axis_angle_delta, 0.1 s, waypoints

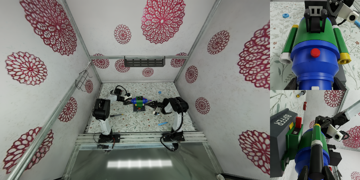R 307 -95 104, 9 100 0, -20 2 98, 21. L 350 96 110, 3 -91 -42, -100 -4 0, 52. Camera -137 65 878, 65 -1 -76, -2 -100 0

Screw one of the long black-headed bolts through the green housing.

right position: 0.0 0.4 0.0; rotation: 0.09 1.00 0.00 39.8; gripper: 1.0
left position: 0.0 0.0 0.0; rotation: -0.26 0.70 -0.66 0.4; gripper: 1.0
